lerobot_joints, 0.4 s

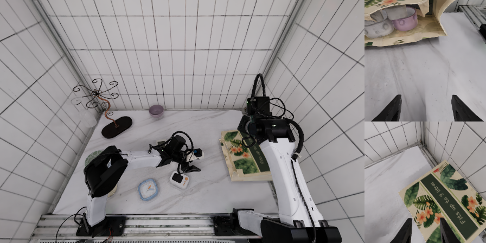R joints 1 76 90 -64 21 23, 329 -363 314, 60 -35 -72, -50 -86 0, 36. L joints -49 118 72 4 37 28, 262 -147 78, -7 -85 -53, -100 7 1, 62. Camera -54 -59 800, 65 0 -76, 0 -100 0
{"right_j1.pos": 0.6, "right_j2.pos": 75.9, "right_j3.pos": 90.0, "right_j4.pos": -64.0, "right_j5.pos": 20.7, "right_j6.pos": 23.2, "right_grip.pos": 39, "left_j1.pos": -48.9, "left_j2.pos": 118.5, "left_j3.pos": 72.2, "left_j4.pos": 4.0, "left_j5.pos": 37.1, "left_j6.pos": 28.2, "left_grip.pos": 67}

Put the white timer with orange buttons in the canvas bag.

{"right_j1.pos": 0.6, "right_j2.pos": 75.9, "right_j3.pos": 90.0, "right_j4.pos": -64.0, "right_j5.pos": 20.7, "right_j6.pos": 23.2, "right_grip.pos": 38, "left_j1.pos": -43.6, "left_j2.pos": 113.3, "left_j3.pos": 67.5, "left_j4.pos": -8.9, "left_j5.pos": 46.4, "left_j6.pos": 44.4, "left_grip.pos": 87}
